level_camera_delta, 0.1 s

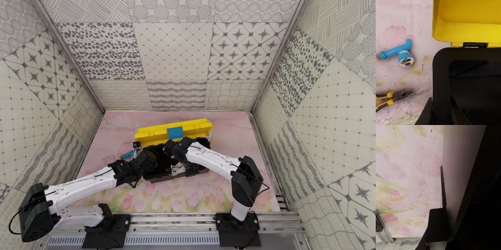R 30 746 326, 24 96 14, -20 -9 97, 17. L -224 747 374, -6 72 69, 98 -8 17, 20. Camera 884, 0 77 63, 100 0 0

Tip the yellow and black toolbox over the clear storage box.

R495513488496499499483 L494521492497501505480
